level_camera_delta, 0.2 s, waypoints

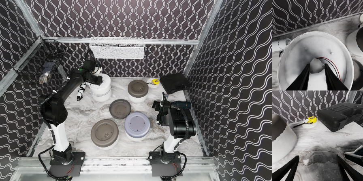R 222 832 545, 7 45 89, 98 12 -14, 93. L -263 697 640, 15 84 53, 96 0 -28, 37. Camera 885, 2 78 62, 100 -3 0

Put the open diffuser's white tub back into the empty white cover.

R500500500 L495507506501496499485
